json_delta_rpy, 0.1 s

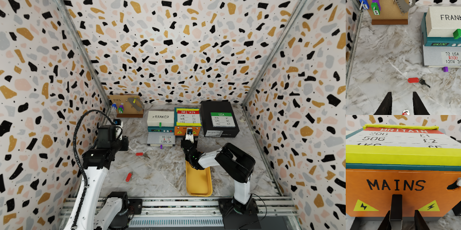R 394 -62 88, 96 -4 -26, -4 -100 3, 30. L 269 303 248, 70 0 -72, 0 -100 0, 28. Camera -100 59 905, 63 -2 -78, -1 -100 2

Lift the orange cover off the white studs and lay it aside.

{"right": {"grip": 0.31}}
